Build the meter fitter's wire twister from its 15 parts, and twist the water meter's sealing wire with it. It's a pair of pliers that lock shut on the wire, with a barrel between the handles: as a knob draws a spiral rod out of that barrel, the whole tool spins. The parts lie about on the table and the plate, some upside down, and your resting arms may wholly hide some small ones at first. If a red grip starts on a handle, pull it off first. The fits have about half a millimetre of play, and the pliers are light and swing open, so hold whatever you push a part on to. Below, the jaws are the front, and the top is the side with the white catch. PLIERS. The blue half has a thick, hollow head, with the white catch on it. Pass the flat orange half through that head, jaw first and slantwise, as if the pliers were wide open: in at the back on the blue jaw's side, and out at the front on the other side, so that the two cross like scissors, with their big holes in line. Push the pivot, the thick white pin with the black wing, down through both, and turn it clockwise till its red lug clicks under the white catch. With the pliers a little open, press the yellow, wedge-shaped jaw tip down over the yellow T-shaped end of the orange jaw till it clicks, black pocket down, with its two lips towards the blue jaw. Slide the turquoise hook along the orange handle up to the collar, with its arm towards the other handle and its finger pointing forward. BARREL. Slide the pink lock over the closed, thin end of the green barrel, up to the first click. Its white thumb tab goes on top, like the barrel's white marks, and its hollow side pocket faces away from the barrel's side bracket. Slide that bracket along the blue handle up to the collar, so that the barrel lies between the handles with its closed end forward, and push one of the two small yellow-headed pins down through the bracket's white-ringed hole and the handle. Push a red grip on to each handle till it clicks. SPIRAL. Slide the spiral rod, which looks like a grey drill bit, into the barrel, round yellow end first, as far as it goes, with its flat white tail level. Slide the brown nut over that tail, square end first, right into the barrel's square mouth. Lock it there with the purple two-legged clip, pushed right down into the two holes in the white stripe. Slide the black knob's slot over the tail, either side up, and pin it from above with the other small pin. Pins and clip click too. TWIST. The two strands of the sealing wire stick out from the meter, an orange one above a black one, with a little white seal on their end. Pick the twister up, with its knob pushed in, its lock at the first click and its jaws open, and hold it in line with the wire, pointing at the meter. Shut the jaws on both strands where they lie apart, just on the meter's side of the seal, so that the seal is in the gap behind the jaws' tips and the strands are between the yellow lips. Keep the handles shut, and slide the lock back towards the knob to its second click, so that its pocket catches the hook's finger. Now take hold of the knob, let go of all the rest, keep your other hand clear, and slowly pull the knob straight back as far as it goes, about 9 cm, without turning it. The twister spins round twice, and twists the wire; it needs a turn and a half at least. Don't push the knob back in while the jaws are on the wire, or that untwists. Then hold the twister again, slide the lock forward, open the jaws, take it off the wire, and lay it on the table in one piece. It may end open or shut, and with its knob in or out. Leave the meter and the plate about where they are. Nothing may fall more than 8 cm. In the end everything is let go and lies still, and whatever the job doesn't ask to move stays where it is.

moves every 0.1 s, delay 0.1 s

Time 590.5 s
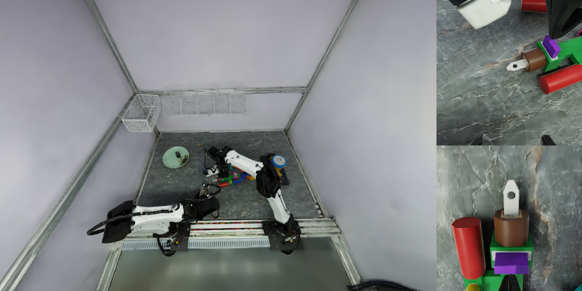C552 R504707350492600501486498599002 L482701323517565574598492484043

R494481509504508521509 L485507524493504494505
R494481509505508522517 L489502527497504492500
R493482510505507522518 L493497530500505491500
R494482508505507522510 L494493534502505490500
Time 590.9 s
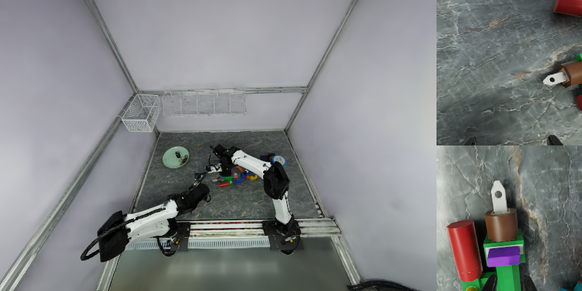C552 R506706351478598503495496600028 L472704332515569571599488491048

R492482508505505518500 L502492524503506492500
R492482508505505518500 L502489525506507492500
R493482507505505520500 L500489529507507493500
R498483505505506521500 L490489538508503493500
